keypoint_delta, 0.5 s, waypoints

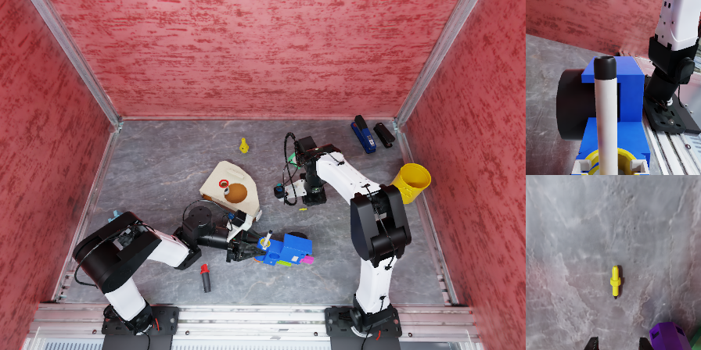R 143 858 429, -1 100 0, -10 0 99, 20. L -8 799 259, 98 11 -16, -12 -30 -95, 36. Camera 924, -1 85 52, 100 1 0

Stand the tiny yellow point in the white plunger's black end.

R499550498500499504501499495 L500500500503512533495490465
